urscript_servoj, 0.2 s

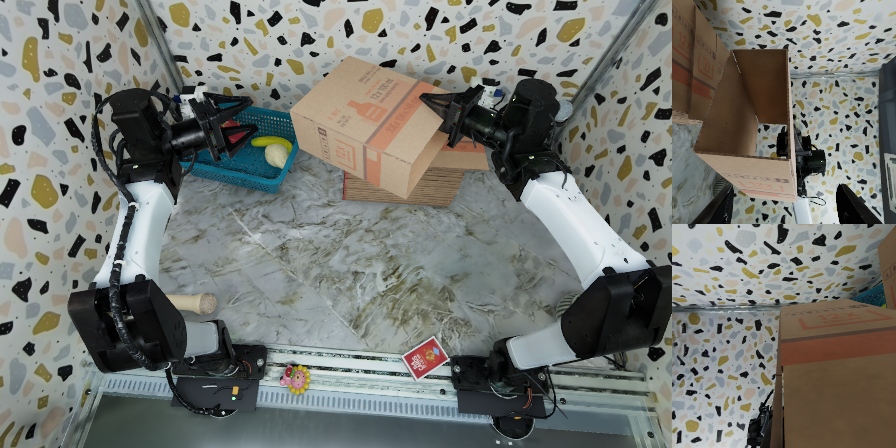R joints 14 87 76 7 -41 89, 418 -99 393, 60 80 -4, -4 -3 -100, 2. L joints 13 77 67 1 69 -82, 363 234 386, 55 -83 -3, 1 -3 100, 59. Camera -146 49 859, 52 2 -86, 5 -100 1
servoj([0.2398, 1.5153, 1.3351, 0.1160, -0.7097, 1.5553]) # right
rq_move(249) # right
servoj([0.2307, 1.3380, 1.1695, 0.0228, 1.2103, -1.4346]) # left
rq_move(93) # left

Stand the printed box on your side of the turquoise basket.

servoj([0.2577, 1.5091, 1.3227, 0.1572, -0.9608, 1.5614]) # right
rq_move(255) # right
servoj([0.2221, 1.3279, 1.1864, 0.0601, 1.2424, -1.4856]) # left
rq_move(90) # left
